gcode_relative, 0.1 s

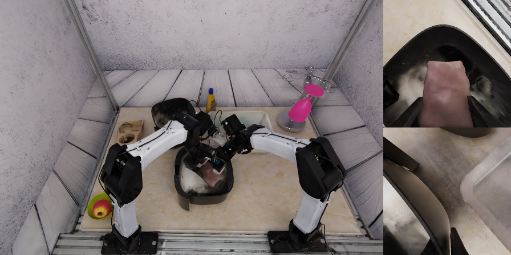R 335 -51 99, 24 38 -90, 74 -67 -8, 11. L 225 18 168, -21 -35 -91, -74 66 -9, 53. Camera -176 53 880, 65 2 -76, 0 -100 -3

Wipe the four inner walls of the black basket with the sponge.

T1 G91 G1 X0.0 Y0.0 Z0.0 A0.0 B0.0 C0.0 S0.0
T2 G91 G1 X-1.3 Y0.6 Z-1.1 A0.2 B0.3 C0.0 S12.6
